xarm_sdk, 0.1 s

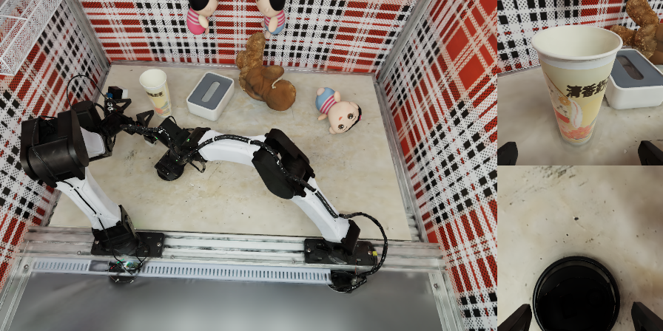R 261 220 46, 24 50 -83, 90 -44 0, 82. L 421 336 118, 85 -47 -24, -48 -88 1, 93. Camera -198 -30 852, 49 0 -87, 3 -100 2
right.set_servo_cartesian([261.4, 220.3, 46.0, -179.8, -33.5, 63.7])
right.set_gripper_position(740)
left.set_servo_cartesian([421.3, 335.6, 117.9, 176.8, -76.2, -25.5])
left.set_gripper_position(840)

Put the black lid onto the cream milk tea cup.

right.set_servo_cartesian([257.2, 222.2, 21.0, -179.8, -33.6, 63.8])
right.set_gripper_position(728)
left.set_servo_cartesian([421.2, 335.5, 117.8, 176.5, -76.1, -25.2])
left.set_gripper_position(850)
